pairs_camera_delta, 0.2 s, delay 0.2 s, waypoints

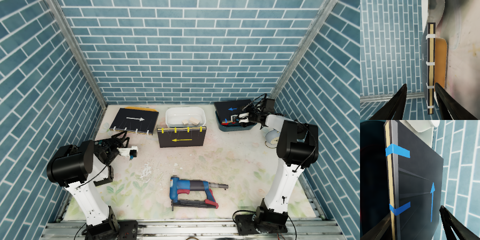R 356 -31 957, -42 -14 90, -10 -97 -20, 77. L -283 84 832, 39 -65 65, -2 70 72, 54. Camera 800, 1 -64 -77

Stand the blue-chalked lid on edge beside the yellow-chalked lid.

R: position x=+4 y=-23 z=-30 rotation rx=+23.5 ry=-2.0 rz=+1.4 grip=-28 | L: position x=+0 y=+0 z=+0 rotation rx=-0.1 ry=-0.6 rz=+0.6 grip=-1
